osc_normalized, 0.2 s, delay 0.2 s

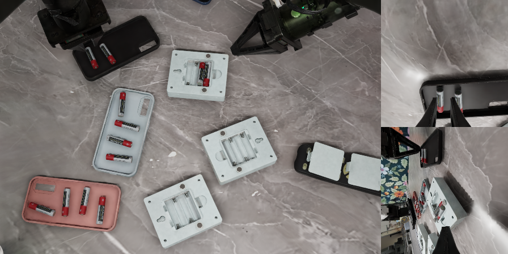R 403 -44 56, -17 83 -53, 27 -48 -84, 0. L 430 219 35, 6 -1 -100, 43 -90 3, 20. Camera 11 13 723, 35 3 -94, 1 -100 -3

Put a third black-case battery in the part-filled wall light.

[0.000, 0.000, 0.000, 0.000, 0.000, 0.000, 1.00, -0.002, 0.002, 0.000, 0.003, 0.003, 0.001, 0.57]
